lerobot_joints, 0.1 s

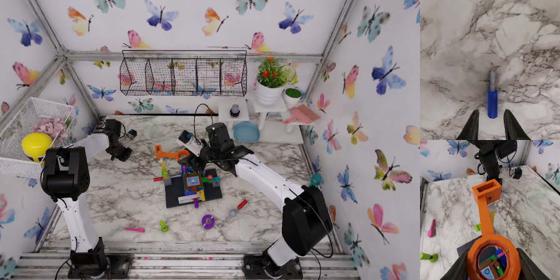R joints 34 90 71 -18 -32 -22, 318 14 246, 27 82 -50, 95 -31 1, 50. L joints 3 120 85 -35 -2 31, 464 333 43, 34 6 -94, -44 -87 -22, 31. Camera -125 -75 881, 63 -1 -77, 0 -100 1
{"right_j1.pos": 33.9, "right_j2.pos": 90.2, "right_j3.pos": 71.5, "right_j4.pos": -18.4, "right_j5.pos": -31.9, "right_j6.pos": -22.5, "right_grip.pos": 52, "left_j1.pos": 2.7, "left_j2.pos": 120.3, "left_j3.pos": 85.0, "left_j4.pos": -34.6, "left_j5.pos": -2.5, "left_j6.pos": 31.2, "left_grip.pos": 33}

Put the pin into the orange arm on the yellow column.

{"right_j1.pos": 33.8, "right_j2.pos": 90.5, "right_j3.pos": 71.6, "right_j4.pos": -18.5, "right_j5.pos": -31.7, "right_j6.pos": -22.4, "right_grip.pos": 8, "left_j1.pos": 3.0, "left_j2.pos": 120.9, "left_j3.pos": 84.3, "left_j4.pos": -33.9, "left_j5.pos": -2.6, "left_j6.pos": 30.9, "left_grip.pos": 33}
